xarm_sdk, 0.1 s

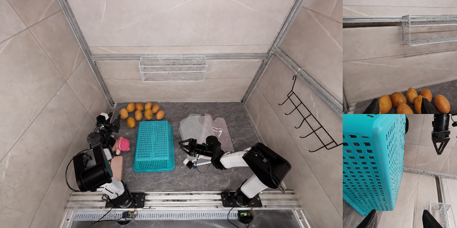R 255 2 142, 32 93 -18, -1 20 98, 50. L 388 386 262, 94 -28 20, -27 -96 -7, 45. Camera -128 60 879, 65 0 -76, -1 -100 -1
right.set_servo_cartesian([255.0, 2.4, 142.4, 100.5, 4.2, 161.7])
right.set_gripper_position(458)
left.set_servo_cartesian([387.6, 386.0, 261.8, -17.9, -77.7, -178.3])
left.set_gripper_position(418)

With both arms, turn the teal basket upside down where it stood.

right.set_servo_cartesian([251.9, 0.3, 136.4, 101.6, 2.2, 162.3])
right.set_gripper_position(465)
left.set_servo_cartesian([387.5, 385.9, 261.6, -18.1, -77.7, -178.1])
left.set_gripper_position(422)
